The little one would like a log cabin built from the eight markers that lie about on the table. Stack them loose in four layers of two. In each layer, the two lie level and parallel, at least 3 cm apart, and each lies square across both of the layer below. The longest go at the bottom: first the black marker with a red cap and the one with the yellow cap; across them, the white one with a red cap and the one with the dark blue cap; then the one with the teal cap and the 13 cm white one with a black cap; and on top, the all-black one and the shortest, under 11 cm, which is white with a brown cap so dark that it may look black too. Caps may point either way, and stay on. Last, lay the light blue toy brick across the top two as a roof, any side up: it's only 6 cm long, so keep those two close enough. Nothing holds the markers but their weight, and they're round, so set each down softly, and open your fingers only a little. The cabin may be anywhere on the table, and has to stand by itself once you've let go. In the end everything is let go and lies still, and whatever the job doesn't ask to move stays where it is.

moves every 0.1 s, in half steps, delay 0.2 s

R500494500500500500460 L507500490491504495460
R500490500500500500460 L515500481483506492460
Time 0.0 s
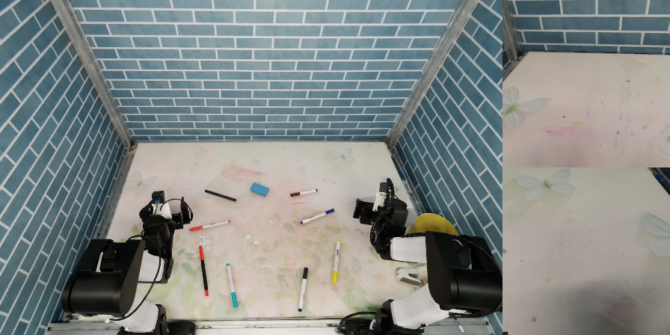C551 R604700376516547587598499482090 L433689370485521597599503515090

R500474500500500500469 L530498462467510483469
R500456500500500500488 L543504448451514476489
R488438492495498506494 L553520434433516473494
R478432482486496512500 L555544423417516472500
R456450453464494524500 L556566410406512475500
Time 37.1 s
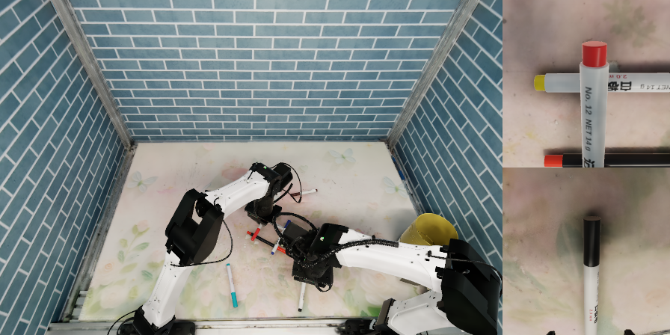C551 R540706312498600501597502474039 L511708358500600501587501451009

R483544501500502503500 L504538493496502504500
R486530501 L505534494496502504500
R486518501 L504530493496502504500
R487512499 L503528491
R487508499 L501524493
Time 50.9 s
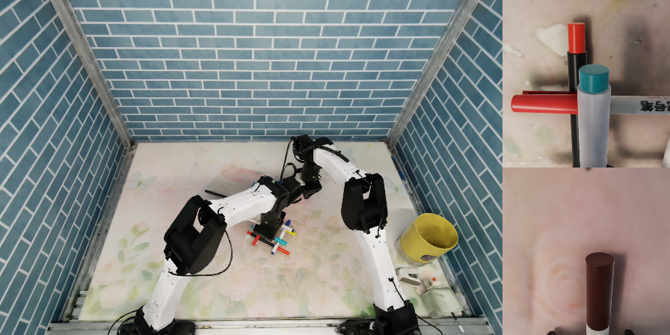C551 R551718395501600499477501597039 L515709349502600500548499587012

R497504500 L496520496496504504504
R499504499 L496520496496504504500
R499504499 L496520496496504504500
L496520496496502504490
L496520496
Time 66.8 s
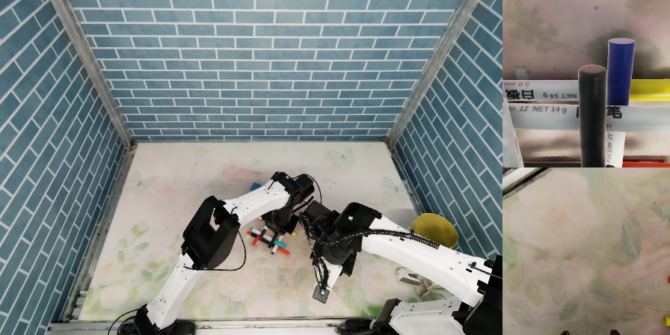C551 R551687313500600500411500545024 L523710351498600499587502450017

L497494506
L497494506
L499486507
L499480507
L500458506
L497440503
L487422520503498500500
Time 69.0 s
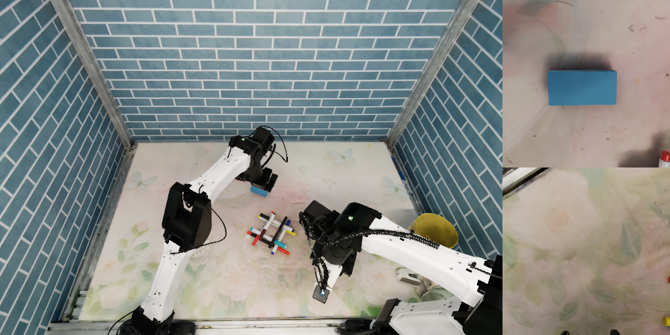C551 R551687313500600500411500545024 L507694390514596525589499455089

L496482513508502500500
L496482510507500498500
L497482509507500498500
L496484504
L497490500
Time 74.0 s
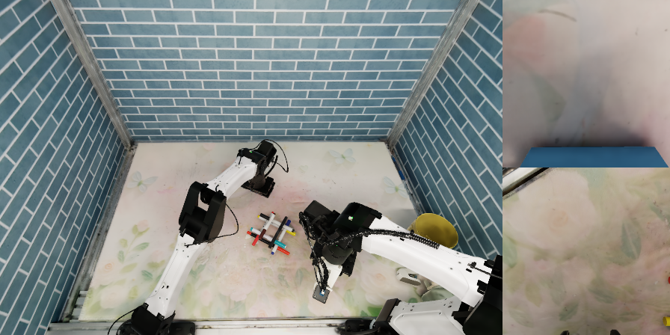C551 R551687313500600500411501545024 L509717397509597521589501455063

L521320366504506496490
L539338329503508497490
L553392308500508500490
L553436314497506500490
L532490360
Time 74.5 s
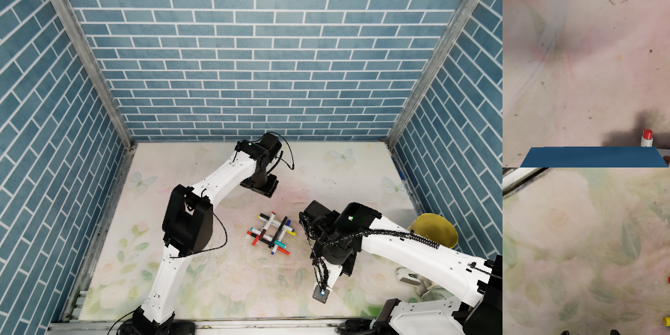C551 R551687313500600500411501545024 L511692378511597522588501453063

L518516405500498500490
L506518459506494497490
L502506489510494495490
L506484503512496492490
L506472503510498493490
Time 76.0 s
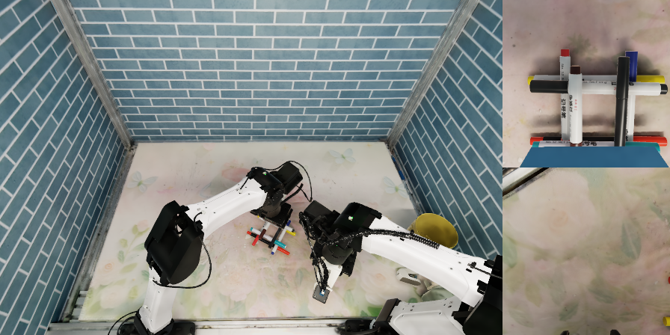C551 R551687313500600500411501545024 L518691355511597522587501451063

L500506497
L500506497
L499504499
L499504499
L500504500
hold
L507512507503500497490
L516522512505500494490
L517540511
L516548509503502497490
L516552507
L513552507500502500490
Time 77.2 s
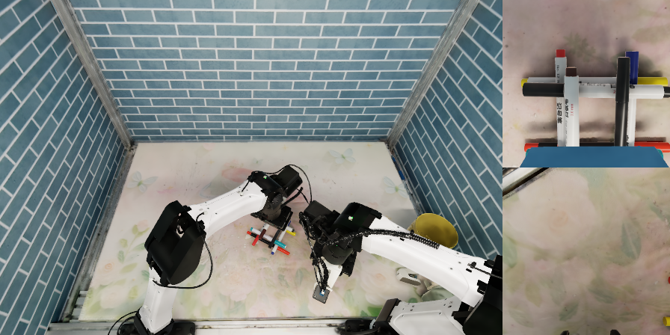C551 R551687313500600500411501545024 L518694355512597522587501451063

L510548504
L507542504499502501490
L506532503
L506526503
L504524501
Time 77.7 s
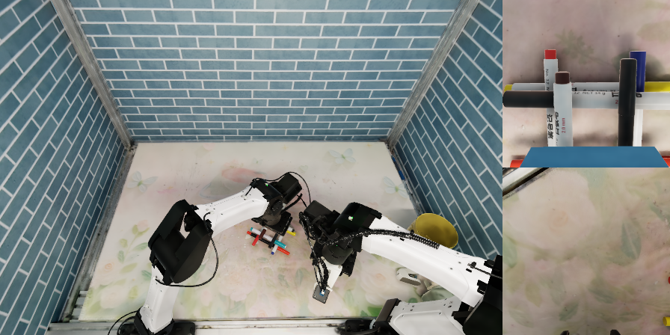C551 R551687313500600500411501545024 L519702354512597522587501450063

L504522501497500503490
L504520501
L503518503
L503512503
L504508504
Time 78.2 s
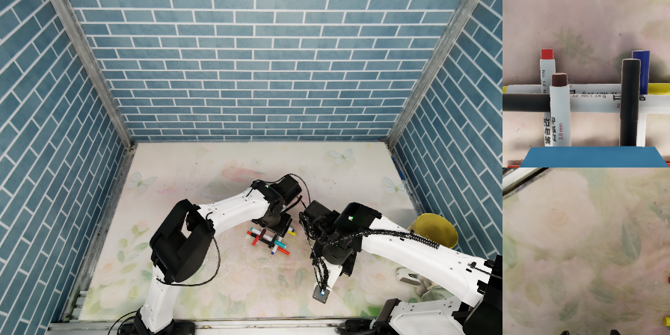C551 R551687313500600500411501545024 L519704354511597522587501450063

L504506504
L504502504
L503498503
L501496501
hold
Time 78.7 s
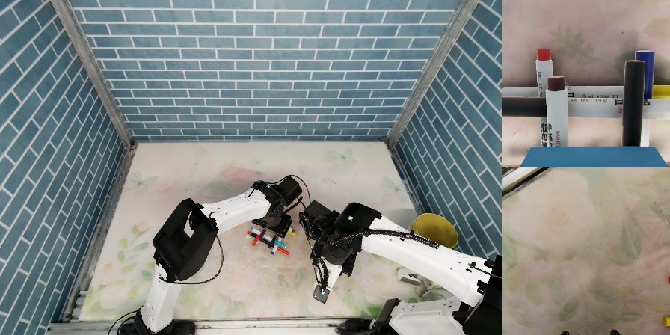C551 R551687313500600500411501545024 L519706354510597521587501450063

hold
L500498500501500499518
L500498500500500500518
L500500500500500500513
hold
hold
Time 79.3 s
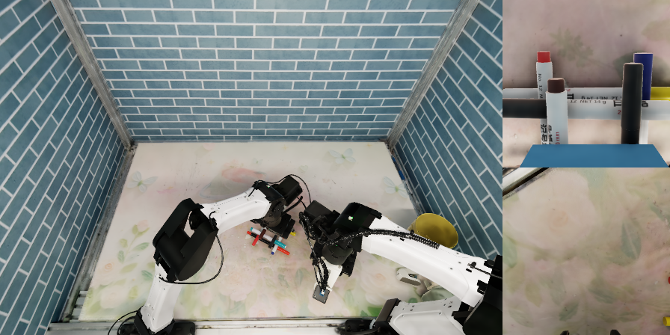C551 R551687313500600500411501545024 L519706355511597521587501450080

hold
L500494500
L500490500
L500476500
L499464499
L497446497
L494432495
L493424493
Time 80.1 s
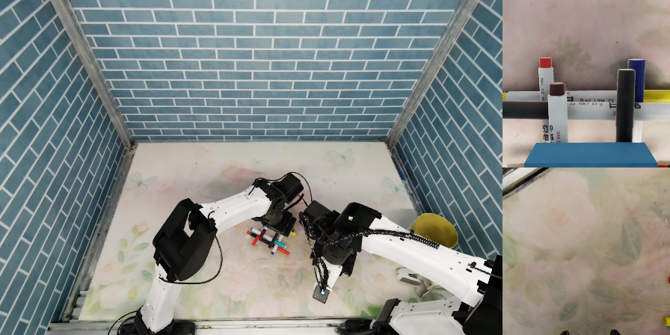C551 R551687313500600500411501545024 L520703355511597522587501450080

L488420489
L485430486
L484440485
L484456485
L485466486
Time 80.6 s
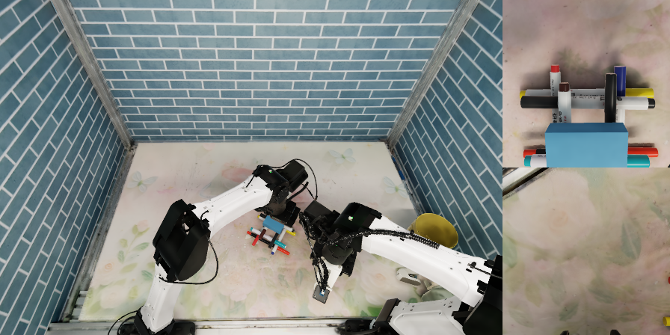C551 R551687313500600500411501545024 L521690357512597522587501450080

L487476488
L490482490
L493482493
L494482495
L496482496
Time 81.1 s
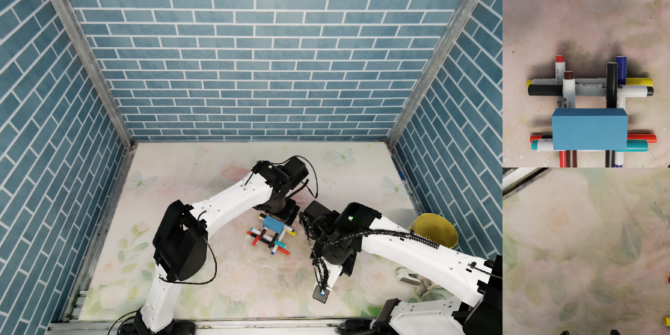C551 R551687313500600500411501545024 L520688356510597521587502450080

L497482497
L499484499
L500492500
hold
hold
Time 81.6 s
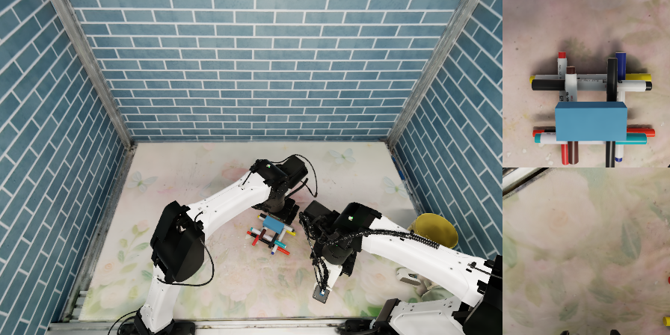C551 R551687313500600500411501545024 L519685355510597521587501450080

hold
hold
hold
hold
hold
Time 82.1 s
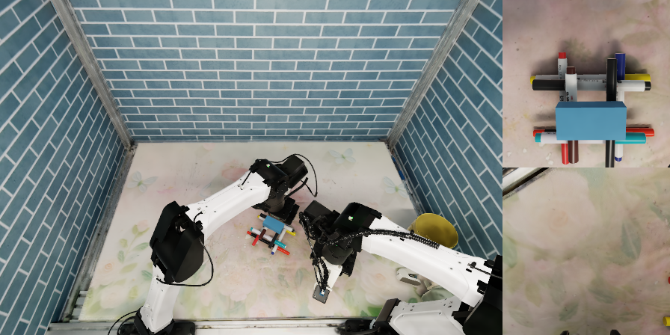C551 R551687313500600500411501545024 L519685355511597521587501450080

hold
hold
hold
hold
hold
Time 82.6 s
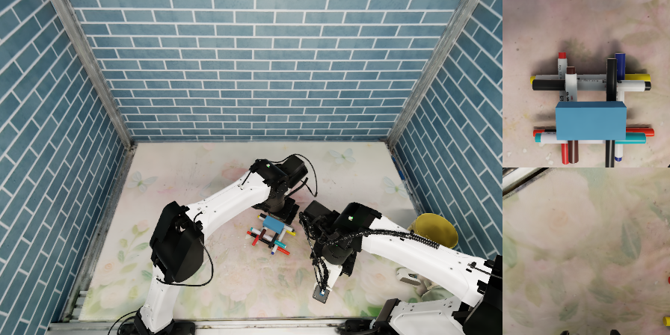C551 R551687313500600500411501545024 L519685355511597521587501450080

hold
hold
hold
hold
hold
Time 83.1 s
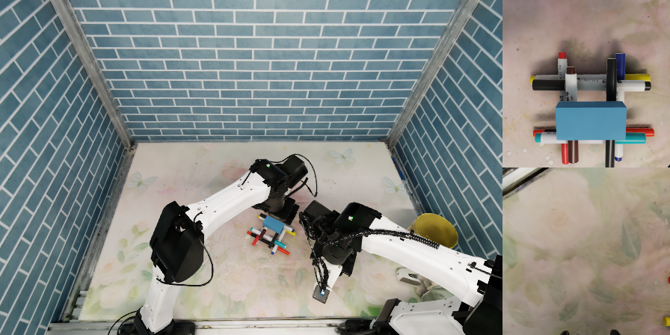C551 R551687313500600500411500545024 L519685355511597521587501450080

done
